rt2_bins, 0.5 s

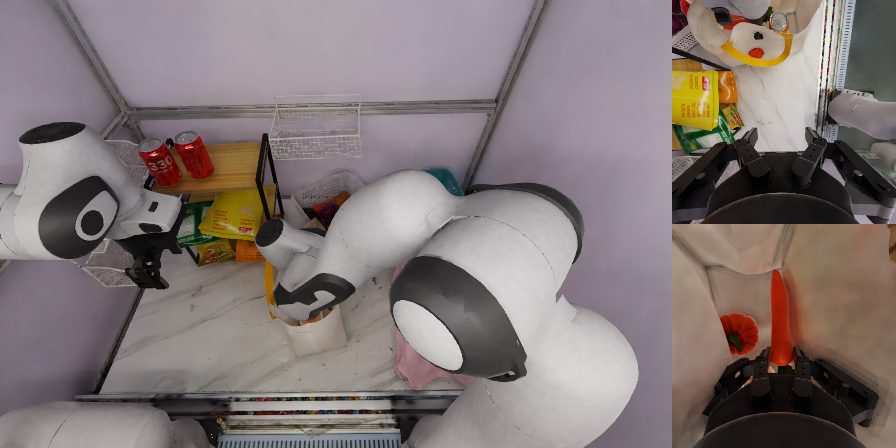R 382 -23 85, 11 -26 -96, 7 -96 27, 35. L 304 277 339, 0 0 -100, -100 1 0, 76. Camera -33 -81 881, 63 1 -77, -1 -100 -2

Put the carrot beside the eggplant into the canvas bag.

0 128 128 113 128 128 128 255 128 128 128 128 128 128 25
